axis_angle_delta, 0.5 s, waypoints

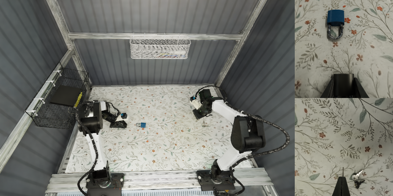R 367 -282 89, 30 0 -95, 38 -92 11, 1. L 344 233 14, -10 -70 -70, -99 13 1, 32. Camera -151 86 890, 65 -2 -76, -3 -100 1

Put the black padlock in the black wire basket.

right position: -3.7 -0.7 -4.4; rotation: 0.04 0.87 -0.49 7.6; gripper: 0.0
left position: -0.3 0.1 -0.3; rotation: 0.48 0.83 -0.29 0.8; gripper: 2.9
